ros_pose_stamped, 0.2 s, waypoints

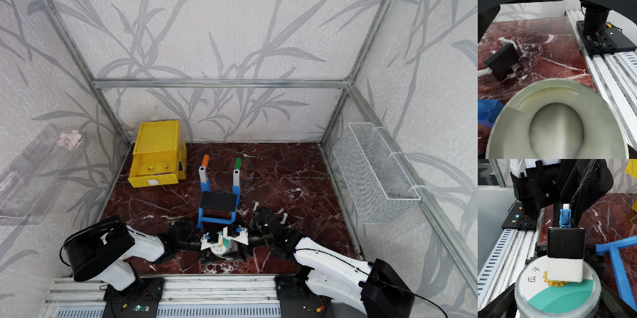R 118 -24 151, -1 91 -41, 100 2 2, 79. L 128 -11 65, -3 -92 -39, -100 4 -4, 78. Camera -119 -61 903, 63 -1 -77, -1 -100 1
right_pose: {position: {x: 0.1182, y: -0.0243, z: 0.1514}, orientation: {x: -0.583, y: -0.604, z: -0.387, w: 0.381}}
right_gripper: {position: 0.0793}
left_pose: {position: {x: 0.1281, y: -0.0111, z: 0.0647}, orientation: {x: 0.570, y: -0.610, z: 0.392, w: 0.386}}
left_gripper: {position: 0.0784}

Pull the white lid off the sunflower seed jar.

right_pose: {position: {x: 0.1168, y: -0.0499, z: 0.1214}, orientation: {x: -0.623, y: -0.605, z: -0.344, w: 0.357}}
right_gripper: {position: 0.0733}
left_pose: {position: {x: 0.1253, y: -0.0065, z: 0.0570}, orientation: {x: 0.585, y: -0.606, z: 0.372, w: 0.390}}
left_gripper: {position: 0.0723}
